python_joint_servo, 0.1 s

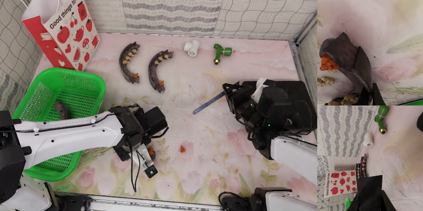R joints 1 75 20 31 -20 68, 355 -240 122, 85 35 -39, -27 -36 -90, 26. L joints -56 101 61 -51 -10 86, 186 76 35, 12 10 -99, -60 80 1, 6. Camera -3 -23 711, 45 2 -89, 1 -100 -2
right.servo_j([0.013, 1.314, 0.353, 0.549, -0.343, 1.190])
right.gripper.move(0.026)
left.servo_j([-0.978, 1.761, 1.059, -0.888, -0.182, 1.506])
left.gripper.move(0.006)

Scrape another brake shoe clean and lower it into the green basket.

right.servo_j([0.514, 1.427, 0.248, 0.950, 0.366, 1.578])
right.gripper.move(0.000)
left.servo_j([-0.978, 1.731, 1.075, -0.948, -0.191, 1.551])
left.gripper.move(0.000)
